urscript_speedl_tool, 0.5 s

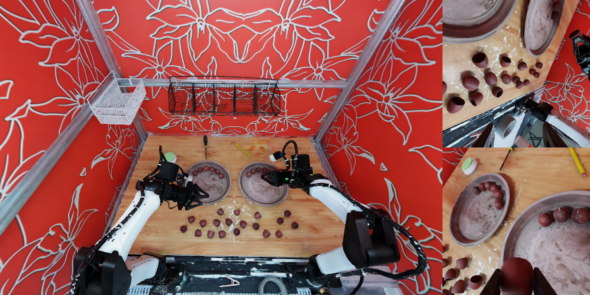R 215 723 460, -67 60 44, 74 46 49, 29. L -70 684 325, 77 63 11, 58 -76 29, 48. Camera 861, 0 75 66, 100 -1 0

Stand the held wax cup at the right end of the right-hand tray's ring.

speedl(in_tool([0.006, 0.119, -0.002, -0.35, -0.31, 0.10]), a=5) # right
rq_move(192) # right
speedl(in_tool([-0.021, -0.107, -0.026, 0.37, 0.27, 0.18]), a=5) # left
rq_move(131) # left
